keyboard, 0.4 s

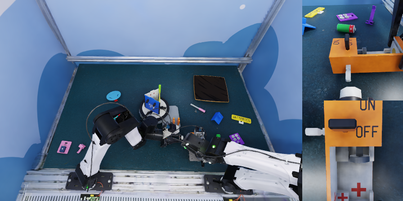R 213 803 252, 1 94 34, 100 -1 -2, 39. L 138 808 327, 97 26 -4, -4 0 -100, 25. Camera 847, 0 82 57, 100 0 0

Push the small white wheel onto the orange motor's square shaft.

R> x11 L> x14
